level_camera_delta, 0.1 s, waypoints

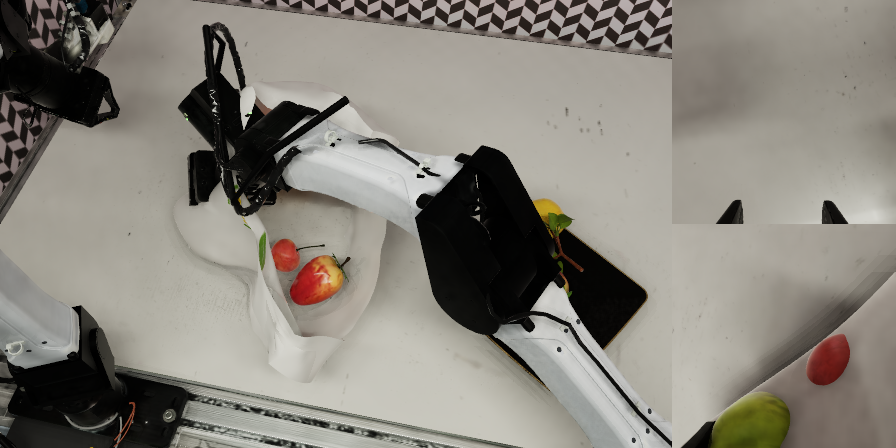R -168 652 473, -42 84 35, 90 35 24, 64. L -326 565 550, 18 87 45, 93 0 -37, 39. Camera 690, -1 84 54, 100 1 0

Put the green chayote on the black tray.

R530460460501501500494 L500500501500500499501
